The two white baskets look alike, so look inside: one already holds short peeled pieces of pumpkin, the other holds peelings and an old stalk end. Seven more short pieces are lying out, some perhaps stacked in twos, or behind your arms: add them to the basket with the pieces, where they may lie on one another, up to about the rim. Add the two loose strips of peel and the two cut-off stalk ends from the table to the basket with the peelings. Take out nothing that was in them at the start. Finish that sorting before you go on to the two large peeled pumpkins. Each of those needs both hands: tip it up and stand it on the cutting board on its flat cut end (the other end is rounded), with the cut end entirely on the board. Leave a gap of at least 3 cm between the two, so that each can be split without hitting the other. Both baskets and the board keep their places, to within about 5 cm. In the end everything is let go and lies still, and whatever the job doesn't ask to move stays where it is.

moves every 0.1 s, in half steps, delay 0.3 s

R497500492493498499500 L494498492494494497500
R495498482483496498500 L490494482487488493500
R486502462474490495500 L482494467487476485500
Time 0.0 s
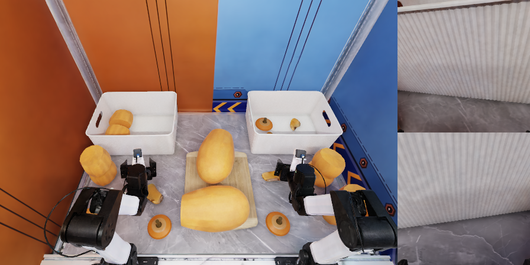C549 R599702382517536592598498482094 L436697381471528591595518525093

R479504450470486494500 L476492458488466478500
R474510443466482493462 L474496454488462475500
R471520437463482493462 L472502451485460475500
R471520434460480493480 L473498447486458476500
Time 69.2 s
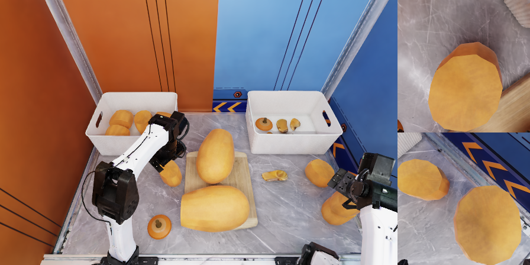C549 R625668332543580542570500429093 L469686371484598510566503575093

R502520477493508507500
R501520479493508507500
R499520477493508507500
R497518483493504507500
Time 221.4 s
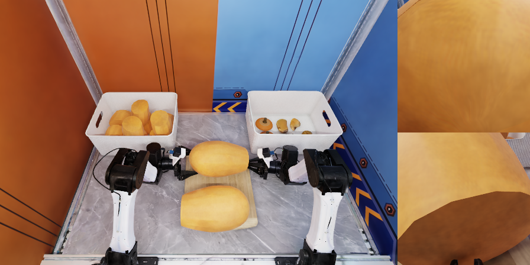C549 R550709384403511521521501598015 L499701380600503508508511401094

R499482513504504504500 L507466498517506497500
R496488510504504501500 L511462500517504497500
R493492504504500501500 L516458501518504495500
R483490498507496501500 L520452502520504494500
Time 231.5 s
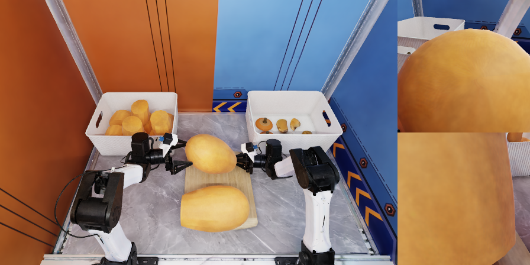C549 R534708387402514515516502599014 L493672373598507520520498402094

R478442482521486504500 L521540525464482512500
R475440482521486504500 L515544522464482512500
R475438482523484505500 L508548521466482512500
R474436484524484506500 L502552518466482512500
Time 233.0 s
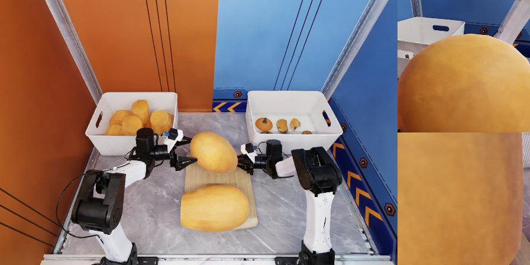C549 R535710387403518517518502598014 L497669375598508520520496402094

R532416478495492511540 L501554520468488508500
R521408492483500506531 L498556520468488508500
R518424498479504502512 L496558519469488509500
R514416502482504499500 L498556520469490509500
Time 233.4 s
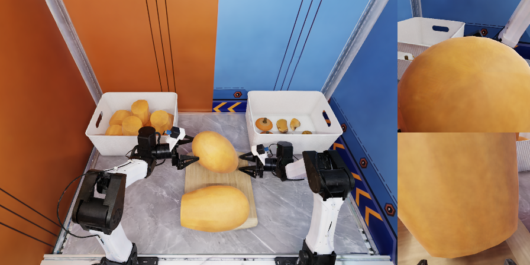C549 R544704381402514515516506598072 L499668375598508519520495402094

R513414507482504499500 L498556520468490508500
R511430505486504498500 L496558521471490508500
R493428499494494497500 L495558520471490508500
R476430494498486496500 L496558519471490508500
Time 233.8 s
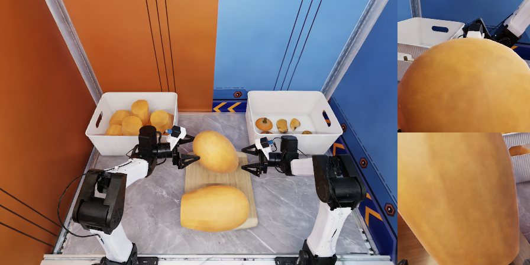C549 R544694379402513514515513598093 L500668376598508519520494402094

R470434491504484496500 L496558519471490508500
R463426487507482496500 L498558520471490508500
R460422484508480497500 L498558520471490508500
R471432490508484497500 L496558519471488508500
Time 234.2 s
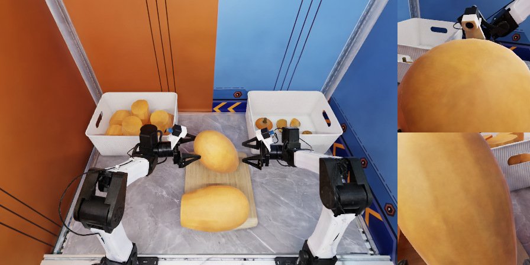C549 R543683381402515510513518598093 L500667376598508518518494402094

R470456494508486497500 L496558519471488508500
R472486495505486494500 L495560517471488508500
R466502498504486493500 L496560516472490509500
R463508504504484493500 L496560516472490509500
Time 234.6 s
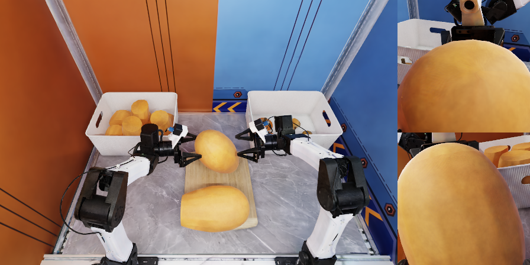C549 R536672381401516501503512599093 L501666377598508517518494402094

R469512501503488491500 L498560517472490509500
R472512501503490491500 L498560517472490509500
R476512499505492491500 L501558517472490509500
R476512499505492491500 L503558520472490509500
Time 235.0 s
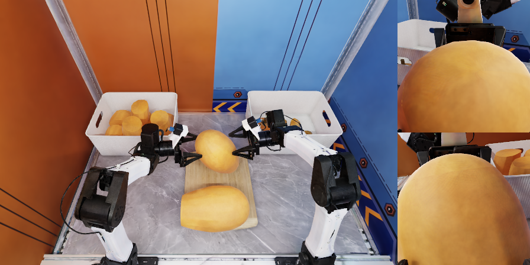C549 R531671380402518494496509600093 L502666377598508517517493402094

R487512499508494491500 L515554522472490509500
R497514497508494491500 L523552525472490509500
R508514497510496490500 L535548527473488508500
R517516499507498490500 L542546528472488509500
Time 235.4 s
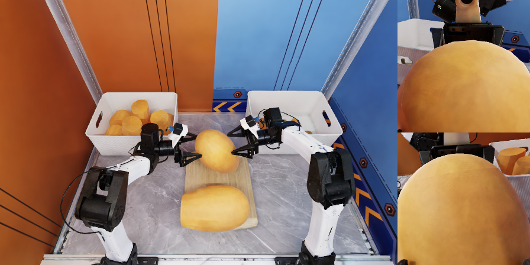C549 R530671381402519491493510599094 L501666377598508517518493402094

R523518499507498490500 L548546531472488509500
R524516501508498488500 L549548532473488511500
R526518502511496488500 L549554532473488511500
R527520501514494485500 L551558531473486511500
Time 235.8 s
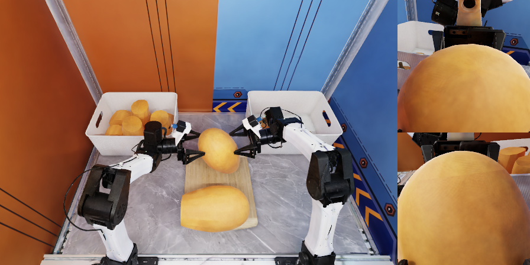C549 R533670381403520491492507599094 L505664379599507516516492402094

R528522502515492487500 L551562531473488511500
R530524503515492487500 L551566531472488512500
R534528505517492485500 L549570530472488512500
R537530507516492482500 L546574530471488514500
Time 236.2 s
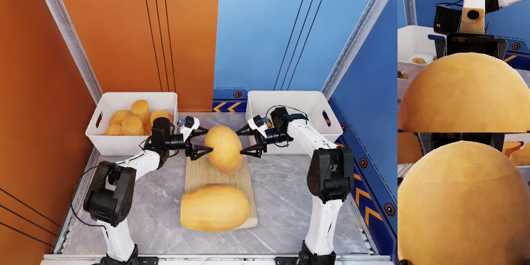C549 R539671383403524493494504600094 L513661381599506516516492402094

R538532509518492481500 L539578526471490514500
R536532512518494481500 L532582527471490514500
R530530512518494484500 L524586528469488515500
R526528513517494485500 L517586529469486515500
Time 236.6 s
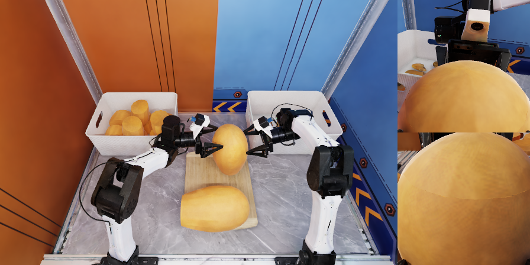C549 R545674384405531493493500600094 L522660383599505516517493402094

R519522518517494491500 L507586531469486515500
R513516521517496494500 L501586534469484515500
R523510519514500494500 L493586534471482517500
R532508513511502491500 L484586532471482517500
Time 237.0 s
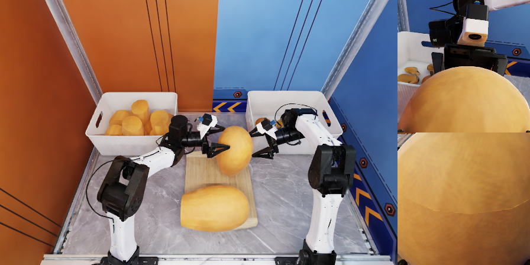C549 R550677383408538492490498600094 L528660382599505513513493401094

R537504510511504491500 L477586530471482517500
R538500503507504490500 L471586531471480517500
R537494496503504491500 L468586531471480517500
R532490489500504492500 L467586527471480517500
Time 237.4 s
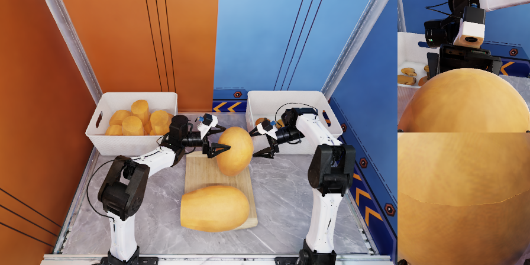C549 R552678384409540493490493599095 L528660382599505511512492401094

R529486486498504493500 L464584527471480517500
R528482482498504493500 L463584525469480518500
R528478479498504493500 L458584527469480518500
R526478478497502494500 L458584527469480518500
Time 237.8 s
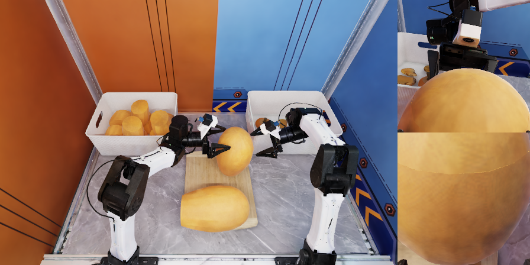C549 R556679386410543497492491599095 L528660381599504511511493401094

R519478480 L460580525471480517500
R513480480 L464576527472480518500
R512480481 L467572527474480516500
R511480483 L467570527474480516500
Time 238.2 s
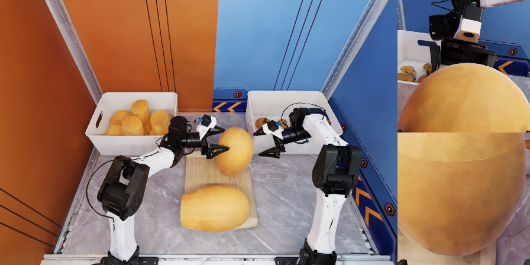C549 R558679386410544498493491599095 L527661381599505511511491401094

R511480483 L467570527474480516500
R508480486 L471566525475482515500
R507480490 L478562523476484514500
R503486494 L488554519479486513500
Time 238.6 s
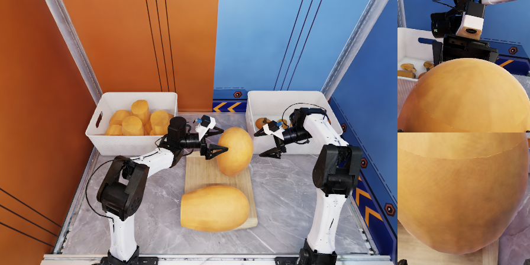C549 R559679385411545498493492599095 L526662381599506512512490401094

R501494499 L493548513482490510500
L496544513483490509500
L496544513483490509500
R500504503 L496542513483490509500
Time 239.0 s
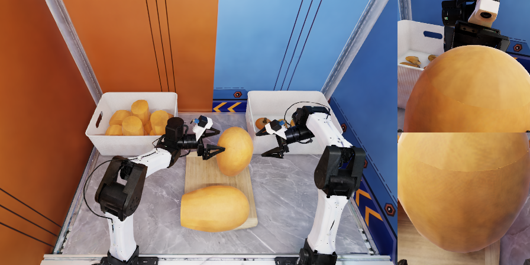C549 R560676384411545498493492599095 L523665383599508515515487402094

R500504503 L496542513483490509500
R500504503 L496542513483490509500
L496542513486490509500
L496542513486492509500
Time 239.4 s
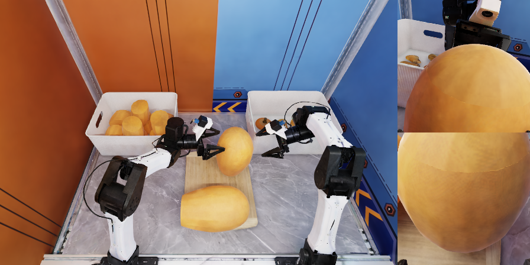C549 R560676383411545497493492599095 L523665383599509515516487402094

L496542513486490509500
L496542513486490509500
L496542513486492509500
L496542513486492509500
L496542513486490509500
L496542513486490509500
L498542511486492509500
L496542513486492509500
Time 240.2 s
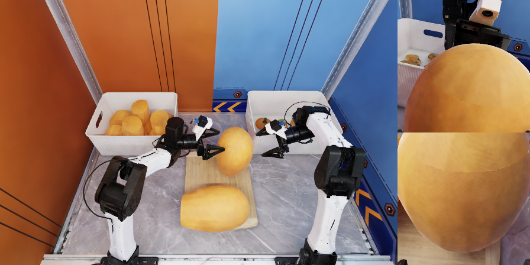C549 R560676384411546498493492599095 L523665383599509515516487402094

R509498484503502500500 L484518499486492509500
R519494468503504500500 L473494485486494509500
R519492468 L473490482486494509500
R515494470508506500500 L463472463493504507500
R510506471510506501500 L457460443500512506500
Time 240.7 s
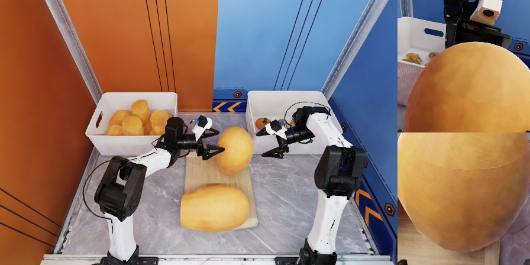C549 R561677383411545498494492600095 L522666383598511517518485403094

R507520469507508501500 L447458431502516507500
R507522469507510501500 L438470426503520506500
R506520467507510504500 L437486421502522504500
R503516465507510504500 L438504417500522503500
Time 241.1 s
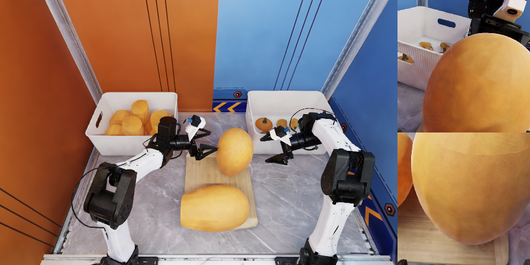C549 R564678377411545501497491600095 L514664382596517524526484405094

R501506479507506504500 L461504431497522500500
R498508476506508505500 L462500429499522499460
R495514470504508507500 L458498428501522496460
R494524456503508508500 L444500420501520496460
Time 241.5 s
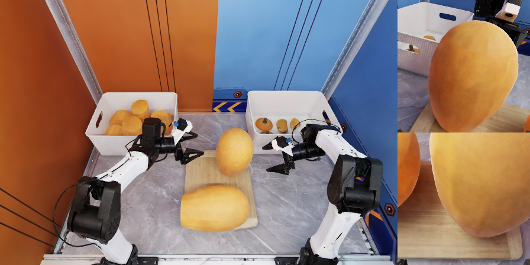C549 R565683371411546505501491600095 L501663376595522524527489404094

R495510473504506507500 L462494432501518493460
R494512475506508508500 L467494430501518490464
R491516469505508510500 L464500425502518489484
R489524457503508511500 L454502424502514489500
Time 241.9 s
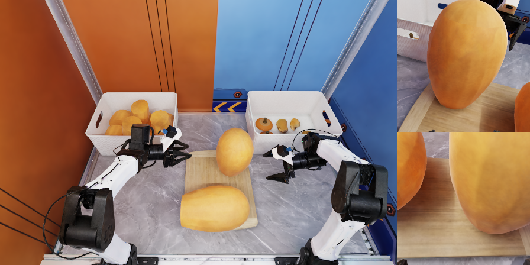C549 R565688365411545508504490599095 L491666370594525524527492404035

R484526455503508511500 L452502419505512486500
R481530452506510511500 L459506415507512484500
R482526458506508511500 L468504420505512483500
R479526458505508513500 L476508420508512483500
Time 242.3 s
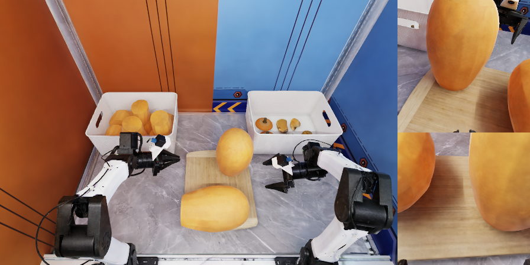C549 R564693358411543511508491599095 L481670364593527526528495404008

R475528460505506513500 L480514419511510483500
R475526460502506513500 L489510424509508481500
R471520464502502513500 L500514426511510483500
R468514470503500514500 L510516428512510484500
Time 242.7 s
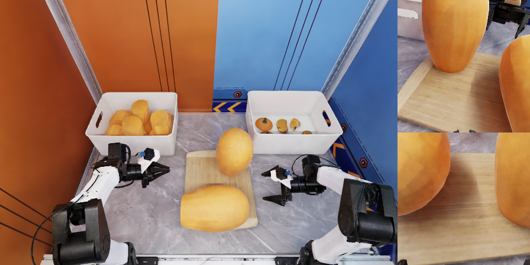C549 R562699349410541515513492599095 L473677355592527528529499404008

R465514467500500514500 L515522429512510484500
R464510469500498514500 L523524429507512484500
R462506473500496514500 L530524435502514486500
R464502477500494514500 L535522439498516487500
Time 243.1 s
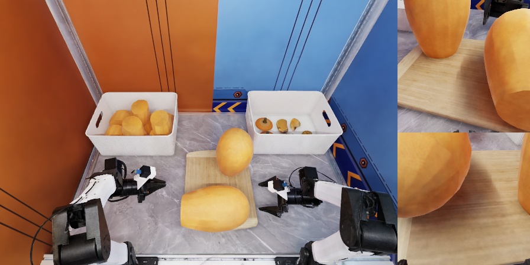C549 R558705341409538516515494599095 L470686345592528527527504404008

R474496487500496511500 L528508458497512486500
R473496488500496511500 L527506462495512487500
R471496487500494511500 L526506467494512489500
R468498478498492511500 L527508462491512489500
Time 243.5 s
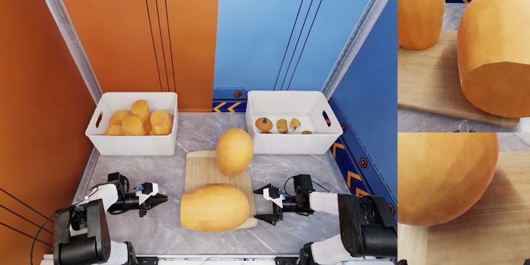C549 R553708336407535513513497599095 L472694335593528522521506402008

R475496485498494511500 L525500471493510488500
R477496489499494510500 L518490481493506488500
R477498489499494510500 L515484490494502486500
R475500485496492510500 L514482491491502486500
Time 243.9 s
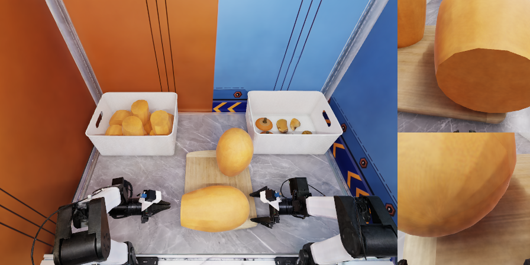C549 R550709333406532511511499599095 L474698330594529517516507401008

R477502484495494509500 L514480491490502485500
R484498488497494509500 L514478494490502485500
R484498488499494507500 L514478494490502485500
R484500488497494506500 L513478495491500483500
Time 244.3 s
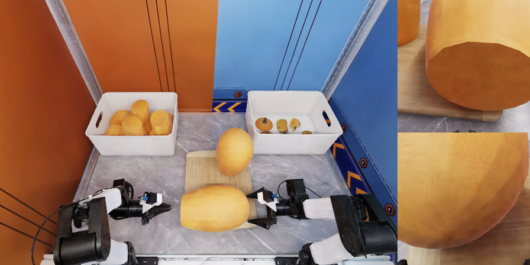C549 R547710332405530508509500600095 L475699329594530516514508401008

R481502482496492507500 L508478500492498485500
R487502485496494507500 L506480503495498487500
R491500489497496506500 L503486503497498492500
R494496492 L502490504
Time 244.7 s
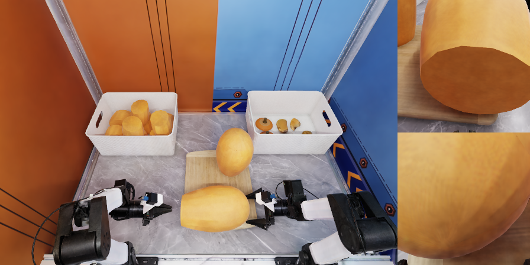C549 R545710331405529506507501600095 L476698328595528514513506401008

R493496490 L500496503
R494496489
R494498489
R497498492
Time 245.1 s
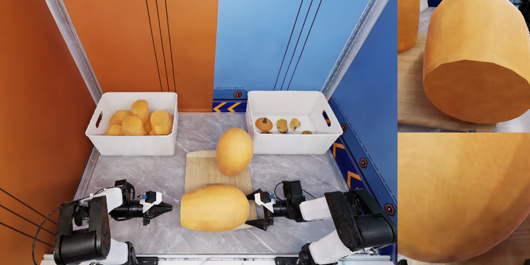C549 R544710331404528506507502600094 L476696328596524514514503401008

R497498494
R498500496
hold
hold
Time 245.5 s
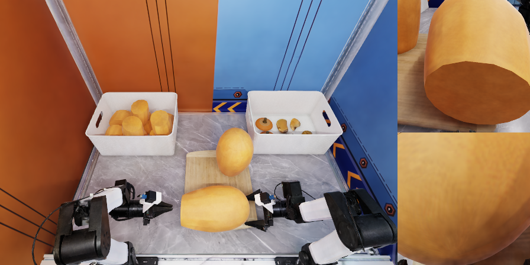C549 R543710330404527505506502600094 L476696328596524515514502401008

hold
hold
R490498502501498501500 L507502504
R482498505503496503500 L517502508501496499500
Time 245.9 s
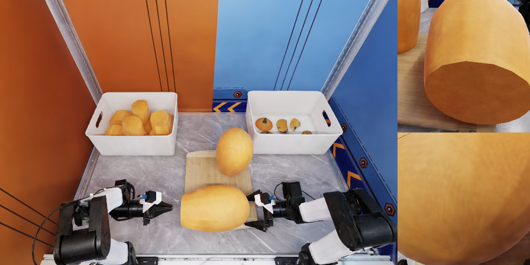C549 R543710330404526504505503600094 L476696328596524515514502401008

R473498502503494503500 L528502505
R470496502504494504500 L534500499501494496500
R472494504504494504500 L531498505500494494500
R476494505504496501500 L526498510500492494500
R483488509504498501500 L517498514500492494500
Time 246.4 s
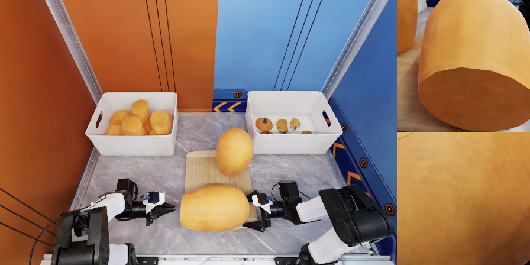C549 R540710329403525500501503600094 L480697327596524514514503401008

R488484510 L512498514503494497500
R486472506512494508500 L507494512504496498500
R483464503516490515500 L507494507507498501500
R482456499519486518500 L506498500507500501500
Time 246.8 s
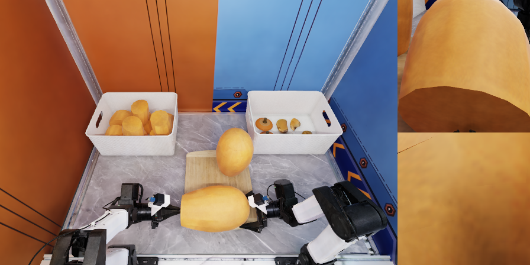C549 R537710327403524497498505600094 L484697326597521515515500401008

R483458501522486518500 L506498500510502501500
R483452498523484519500 L507496498511504500500
R480446495526480522500 L508494497511506500500
R479442494528478523500 L510492495513506498500
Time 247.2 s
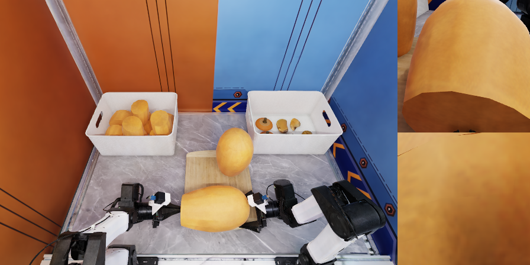C549 R536710328403524497498506600095 L484696327596521516517498402008

R477436492529476525500 L511490494513508498500
R477436492531476526500 L511490494513508498500
R476432491532474527500 L512488493513508498500
R476428491533472529500 L514488491513510495500
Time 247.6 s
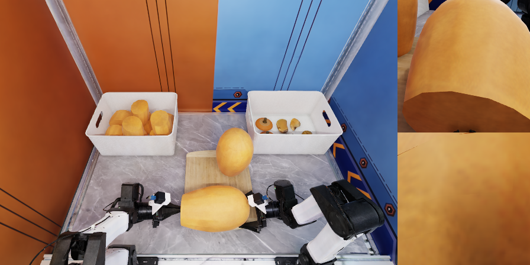C549 R536710328403523497499507600095 L484696327596521517517498402008

R476428491533472526500 L514488491513510495500
R476428491533472526500 L514488491513510495500
R476428491533472526500 L514488491513510495500
R476428491535472527500 L512488490513512495500
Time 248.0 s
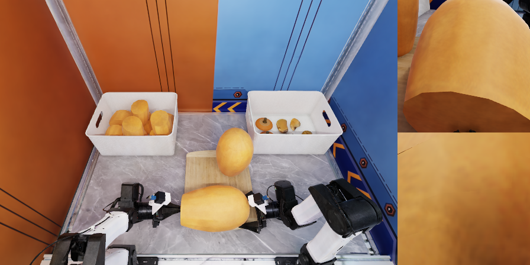C549 R536710327402522498499507600095 L484696327596522517518498402008

R476428491535472527500 L514488488513512495500
R476428491536472526500 L514488488513512495500
R476428491536470526500 L514488488510510495500
R476428491536470526500 L514488488510510495500
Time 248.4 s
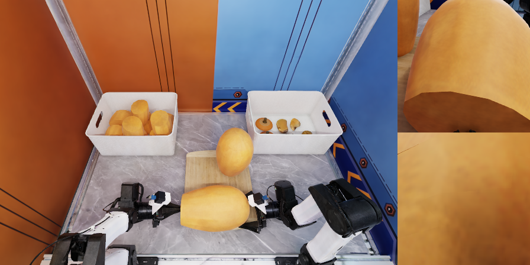C549 R536710327402522498500508600095 L484696328596522517518499402008

R476418491542470528500 L512484484514514491500
R473408491546468532500 L511480480517516488500
R471398490553466534500 L509474478517518485500
R471388490559466536500 L508470474514518483500
R470382488561464538500 L509456478515520478500
R470376485563462538500 L511446483516522474500
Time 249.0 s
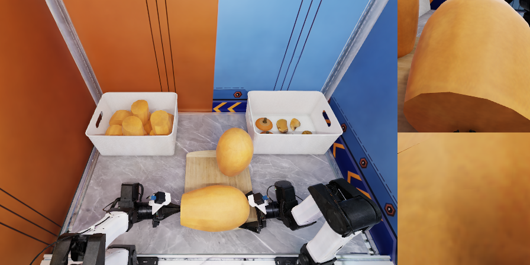C549 R536709327402521498500507600095 L484696328596522518518500402008

R477372487558464535500 L515436487519524474500
R481366488556466534500 L521426489522526474500
R484362488558466532500 L524420492527526474500
R485364489558466532500 L527414495532526472500
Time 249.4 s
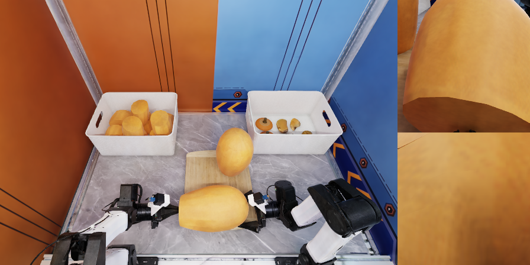C549 R535708327402520498499507600095 L483698327596523518518501402008

R490370490556468531500 L533414500537530472500
R494374492555470529500 L537414507540532472500
R497372494555472529500 L543416510541536470500
R500366494556474528500 L546416513539538470500
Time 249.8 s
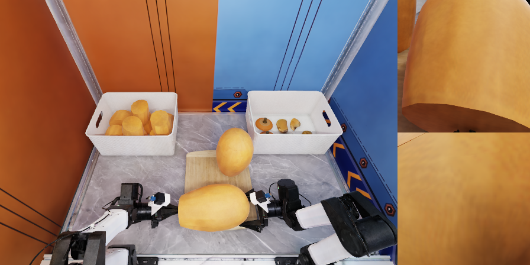C549 R536703327402520499501508600096 L484697327596524516517499401008

R500364497556474528500 L547412511541540470500
R500362497557474526500 L548408510544540467500
R499360499556474525500 L550408505544544465500
R500360497555476524500 L551408498544548462500
